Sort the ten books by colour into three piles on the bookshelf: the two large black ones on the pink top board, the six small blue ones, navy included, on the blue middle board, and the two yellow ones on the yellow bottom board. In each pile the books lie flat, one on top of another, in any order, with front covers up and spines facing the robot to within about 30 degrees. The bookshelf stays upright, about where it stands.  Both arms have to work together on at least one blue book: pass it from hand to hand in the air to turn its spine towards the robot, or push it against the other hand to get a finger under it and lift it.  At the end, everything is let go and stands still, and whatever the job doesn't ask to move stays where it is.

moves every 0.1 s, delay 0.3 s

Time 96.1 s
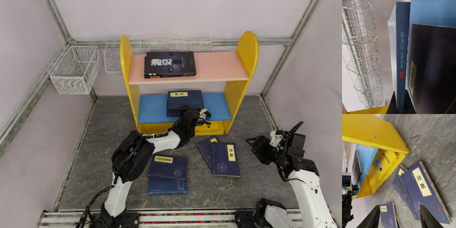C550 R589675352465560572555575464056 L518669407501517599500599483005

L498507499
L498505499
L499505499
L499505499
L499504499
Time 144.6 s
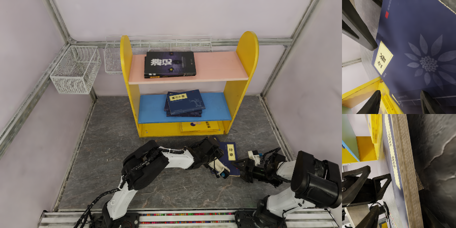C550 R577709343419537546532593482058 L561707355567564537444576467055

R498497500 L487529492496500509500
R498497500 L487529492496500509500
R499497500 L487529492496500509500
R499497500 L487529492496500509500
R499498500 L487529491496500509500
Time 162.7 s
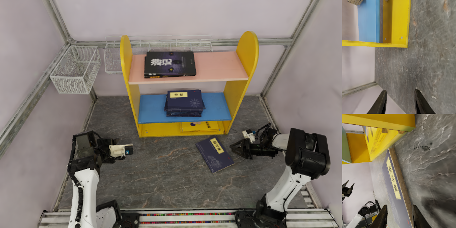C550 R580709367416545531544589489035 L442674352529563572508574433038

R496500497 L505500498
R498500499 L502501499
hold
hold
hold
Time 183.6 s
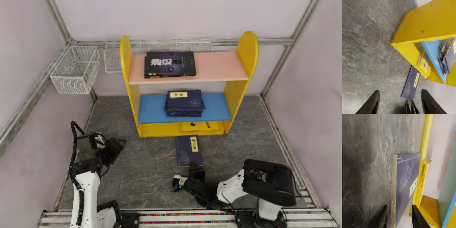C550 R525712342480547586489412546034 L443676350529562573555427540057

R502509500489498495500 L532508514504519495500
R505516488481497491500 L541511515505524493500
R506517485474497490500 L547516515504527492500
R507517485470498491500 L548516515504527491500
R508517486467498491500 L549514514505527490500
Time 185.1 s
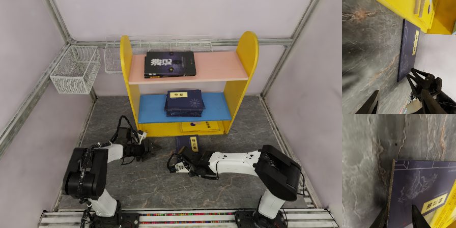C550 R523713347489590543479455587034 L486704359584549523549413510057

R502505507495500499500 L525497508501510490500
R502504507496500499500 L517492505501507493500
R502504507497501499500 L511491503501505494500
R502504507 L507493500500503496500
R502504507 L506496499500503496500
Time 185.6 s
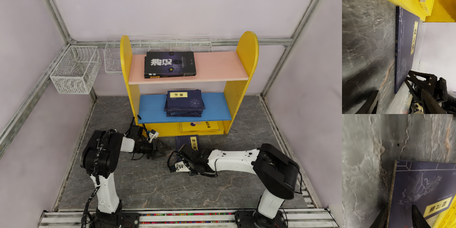C550 R523713347489591540478459589034 L496709363591541510541409504057

R503504507 L506496499499503497500
R503504507 L506496499499503497500
R502504507 L505497499499502497500
R502504507 L503499499
R502504507
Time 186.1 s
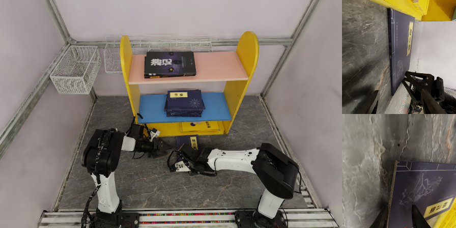C550 R523714347489591539478459589034 L497707363592539509539408502057

R502504507
R503504507
R502504507
R503504507
R504503510501503499500
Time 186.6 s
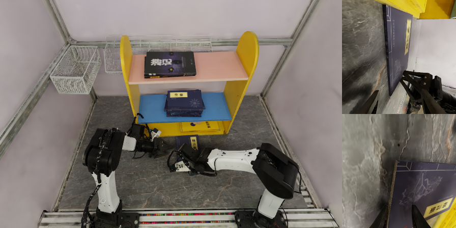C550 R523714347489591539478459589034 L498707363593537507537407503057

R506502514504505498500
R504498520506506500500
R503494525509506501500
R500491527510506502500
R498487528511506503500
R496480530512506504500
R494473531512506505500
R495466531512506505500
R496459531511506504500
R497453531511506503500
R499448531510506503500
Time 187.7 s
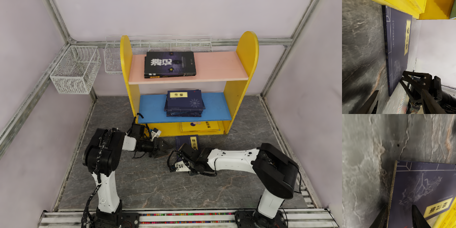C550 R523713347489591539478459589034 L498707363593537508537407503057

R499446531510506504500 L509501503501499501500
R500446532510505505500 L518502507502497500500
R500450532510505505500 L525504506501497501500
R500455531510505504500 L526507504500497501500
R500462530510505504500 L524507504499496502500
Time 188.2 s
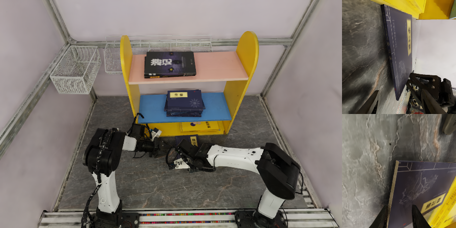C550 R522706348492593537477462590034 L500707363593536507536407502057

R501468529510505504500 L523506504499496502500
R501472528511504505500 L523505503499497502500
R501473528511504505500 L523504502500498501500
R501473528511505505500 L514502504
R501474528510505505500 L506500507502497501500
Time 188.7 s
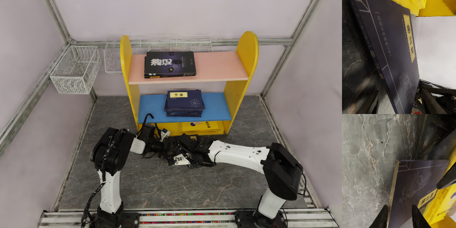C550 R522701349492593536477463590034 L512709362593537506537407503057

R501474528510505505500 L501498509502497501500
R501474528510505505500 L499499509502497501500
R501474528511505505500 L499499508502497501500
R501474528511505505500 L498500507502497501500
R501474528511505505500 L499500506502498501500
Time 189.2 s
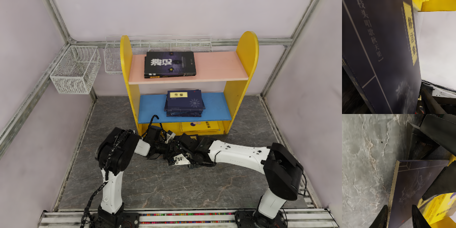C550 R522701349492593536477463590034 L516709361593537504537407503057

R501474528511505505500 L499500505
R501474528511505505500 L499499503
R501474528511505505500 L499500502
R501474528511505505500
R501474528511505505500
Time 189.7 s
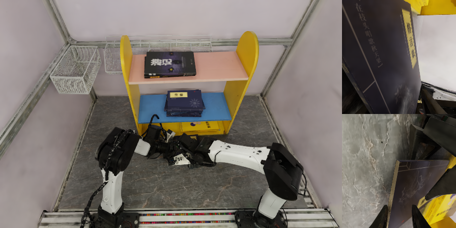C550 R522701349492593536477463590034 L516709362592538506538408503057

R501474528511505505500
R501474528511505505500
R501474528511505505500 L500499500501500498460
R501474528511505505500 L499498500501501497460
R501474528511505505500 L498499500501501497461
R498476524509504505500 L499495501503501495481
R496482509504501504500 L499498498501501496494
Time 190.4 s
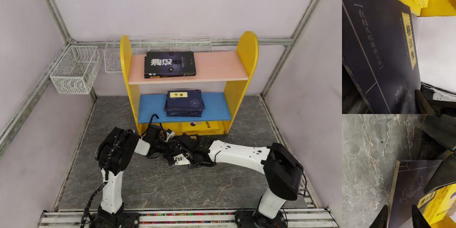C550 R523700350492592538477462590034 L516710363592539507538408504019

R496491498 L496504498498500498495
R500507478494498499500 L495504498498500497495
R502519462489497496500 L495504498498500497495
R505524449486497494500 L495503498498499497495
R511526441485499492500 L495503498498499497495
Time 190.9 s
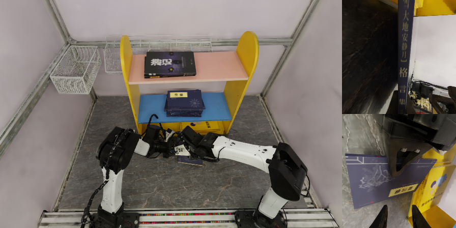C550 R523693358490587548484451586034 L516709363594534506534406500005

R509515446490497496500 L495503498498499497495
R504504452495495500500 L495502498498500497495
R523505459498490501500 L494501499499499496495
R544512465498487500500 L493500499499499494495
R568514474497485498500 L494496495498498495495
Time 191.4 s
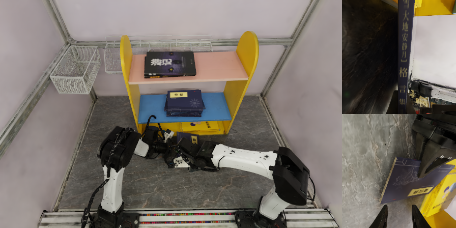C550 R522696342489591541476458587034 L515710363595530506530405499005

R574508484497483499500 L496492491497497496495
R567492500500487505500 L502480485497496497495
R558482507503489509500 L506468480497496497495
R548481510503492511500 L511456478497496496495
R541486508503493511500 L515448479500496494495
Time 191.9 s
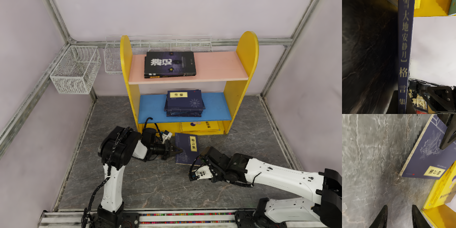C550 R547693336480588544470452582034 L513710362596526508526404502005

R534491506502493512500 L516445482501494492495
R529492505502494513500 L515446484501493492495
R527488507503494516500 L514445488501490491495
R524484509506495518500 L514443492502488490495
R528485511506499516500 L512445496503486490495
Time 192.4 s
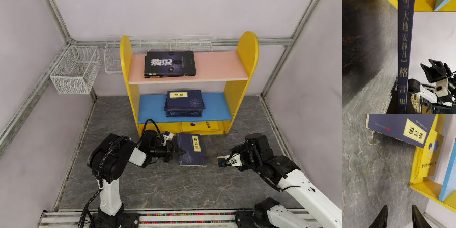C550 R571680346471576559485436575034 L517695354597523513522403506005

R530484513506503514500 L511447499504485490495
R515488509504500510500 L508454504504484490495
R500493506502496508500 L506459507504484491495
R487498501500493506500 L504465507503487492495
R488500500499494506500 L504467504504490493495
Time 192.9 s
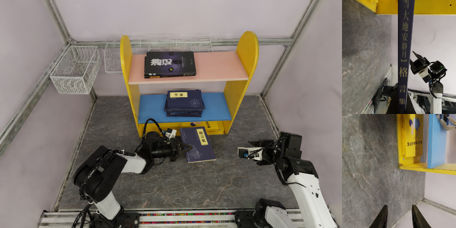C550 R590673352471566569504429570034 L523677351596513526512401505005

R490500500499495505500 L503472502504493494495
R490500500499495505500 L502476501504496494495
R492501500499497504500 L501479501504498495495
R495501500499498503500 L500479500504499495495
R497501499 L501479499505499495495
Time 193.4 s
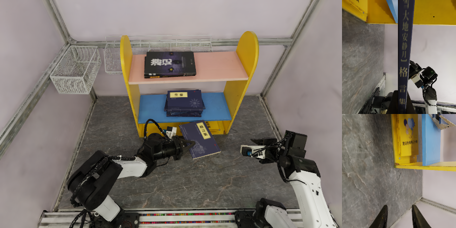C550 R588673352466564569503428569034 L525673353593510536509401506005

R498501499 L501479499505499495495
L501480499505500495495
L501484499504500496495
L501490499503500498495
L501496499
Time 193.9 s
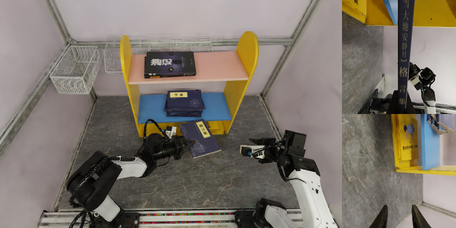C550 R587673352463564568503428569034 L525670353592508538507400504005

hold
hold
hold
L495499528499484501495
L489497555498467502495
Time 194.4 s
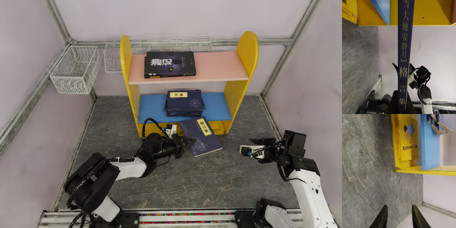C550 R587673352463564568503428570034 L525667353592505538504400502005

L488495573498456502495
L487501580495452504495
L485512579492451505495
L482518577491450506495
L480521573491449506495
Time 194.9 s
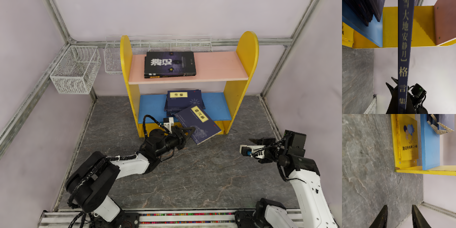C550 R587673352463564568504428570034 L524659369576499565501400498005

L478522568491449507495
L481522561491450506495
L483522556492452506495
L490519541493461505495
L497517527494470504495
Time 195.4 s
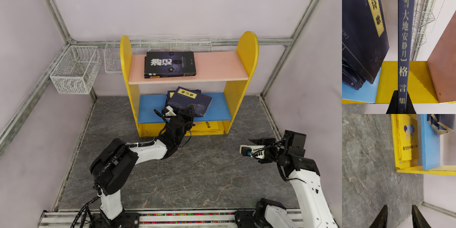C550 R587673352463564567504429570034 L522655397527502596501400501005

L497526512492482504495
L498534506492490505495
L496546504490495507495
L498552505490497508495
L499548505490498508495
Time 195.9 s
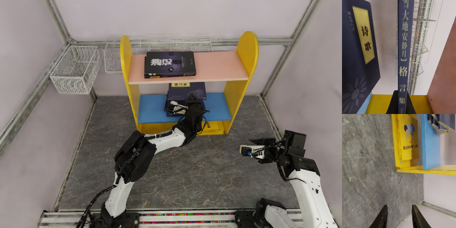C550 R587673352463564567504429570034 L523652407494501600497400501005

L500542503491499507495
L499536502492499507495
L499533502493499507495
L499533502493499507495
L499533502493499507495
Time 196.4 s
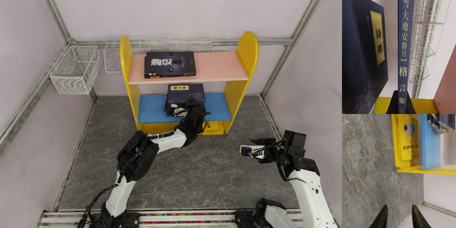C550 R587673352463564567504429570034 L523657408492504600497400504005

L500530501493500506495
L499522500495500505495
L499512499497500503495
L499504500
L500503500
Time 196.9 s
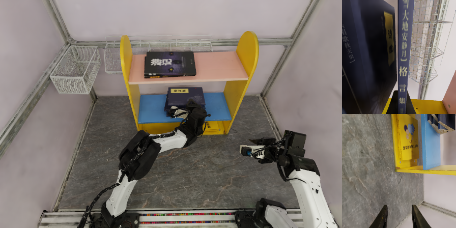C550 R587673352463564567504429570034 L523664408491509599502400509005

L500503500
L500503500
L500503500
L500503500
L500502500
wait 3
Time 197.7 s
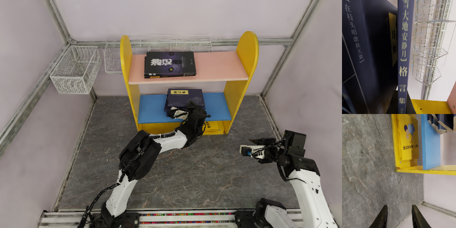C550 R587673352463564567504429570034 L523664408491509599502400510005

hold
L499511498490501507534
L498521497480502513534
L499517497477503514522
L498515497475503515500
L497516495474505515500
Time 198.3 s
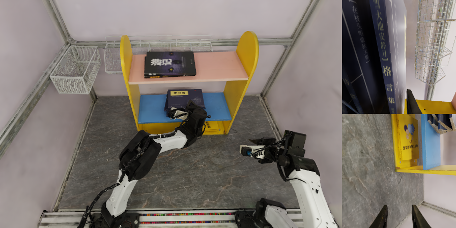C550 R587673352463564567504429570034 L522666408490514598507401515037

L496517493473505515500
L496518493473506514500
L496519494473506514500
L498511499478504509500
L500502503484502504500
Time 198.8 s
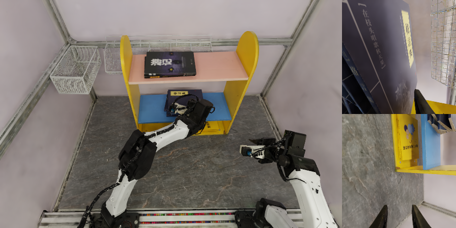C550 R587673352463564567504429570034 L523666408490538592523411539037

L500502489488500501500
L499502476492500500500
L500501466494500499500
L501499460494502499500
L497497454492509500500
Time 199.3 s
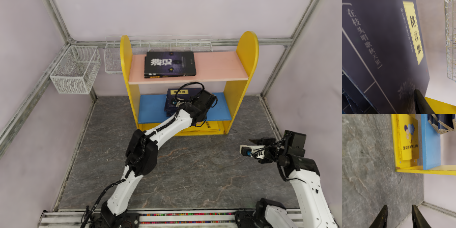C550 R587673352463564567504429570034 L524667408490552585529420553037

L490495451491515500500
L468491453489520501500
L454477459492524499500
L440470466495524497500
L435472470497524496500
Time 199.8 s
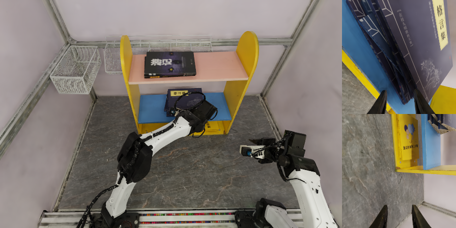C550 R587673352463564567504429570034 L520675389495565576542433561037

L438479470499524496500
L442486467500525496500
L445490466503525495500
L447490465505525494500
L448491464509523493500
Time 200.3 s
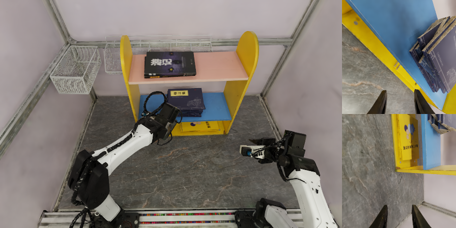C550 R587673352463564567504429570034 L488672374511575566555441559037

L450491464511521493500
L454494464513518493500
L458494466514515493500
L460497471513508495500
L461498478511501496500
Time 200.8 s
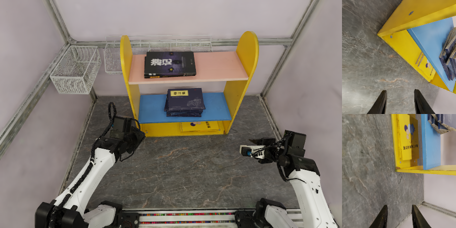C550 R587673352463564567504429570034 L458675359524572565559436550037

L480494488509502498500
L496491496508505499500
L508488500507507500500
L507488502507505500500
L506488502506504500500
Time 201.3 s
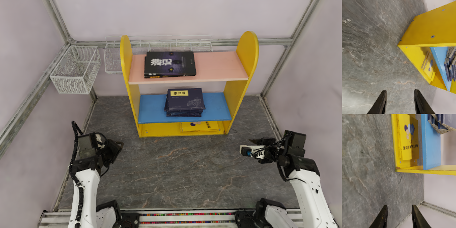C550 R587673352463564567504429570034 L441679350525567570553430548037

L504488502506503500500
L503489502505502500500
L502491503504501500500
L500494503503501500500
L500495503
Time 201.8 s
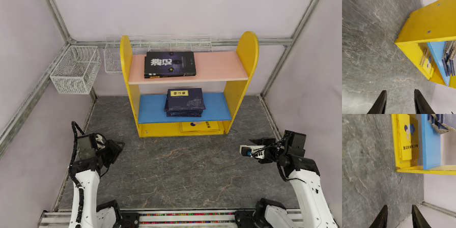C550 R587673352463564567504429570034 L443677349528565571555429543037

L499496503
L499497502
L499497502
L499498501
L499498501
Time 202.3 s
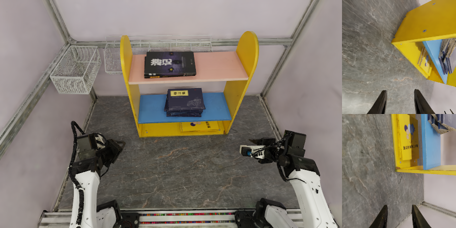C550 R587673352463564567504429570034 L443676350529563572555428541037

L499498501
hold
hold
hold
hold
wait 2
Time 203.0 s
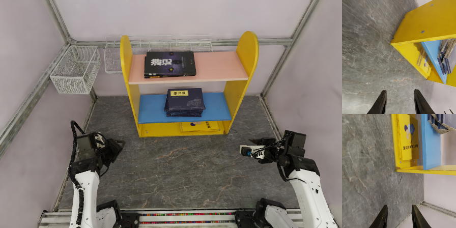C550 R587673352463564567504429570034 L443675350529562573555427541037

hold
hold
hold
hold
hold
